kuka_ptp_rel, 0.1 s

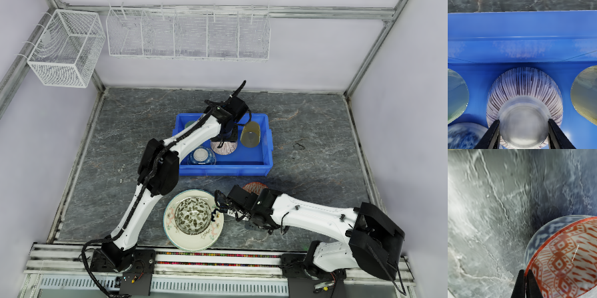R joints 61 80 45 -49 15 -23, 152 -118 62, 27 -3 -96, 95 -13 27, 4. L joints -39 142 128 -58 -15 -37, 457 -5 65, 37 1 -93, 1 -100 -1, 46. Camera -104 -15 930, 50 1 -86, 3 -100 1

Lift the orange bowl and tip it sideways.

R: PTP_REL {A1 0.24, A2 -1.01, A3 0.56, A4 -0.93, A5 -0.43, A6 0.50}
R: GRIP(0.0)
L: PTP_REL {A1 -0.02, A2 0.13, A3 0.36, A4 -0.52, A5 0.04, A6 -0.01}
L: GRIP(61.5)
